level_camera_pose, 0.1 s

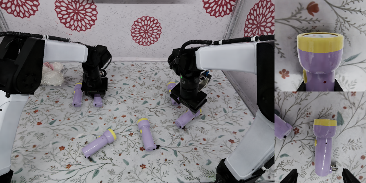R 193 486 491, 18 96 22, 68 4 -73, 64. L -164 549 611, 1 98 19, 100 -2 6, 36. Camera 574, 1 65 76, 100 -1 0
R548622373518596522568504427064 L459637403501598519600498506036

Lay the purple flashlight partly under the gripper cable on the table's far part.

R551627370517598511563498422064 L458639403498598519600501506000
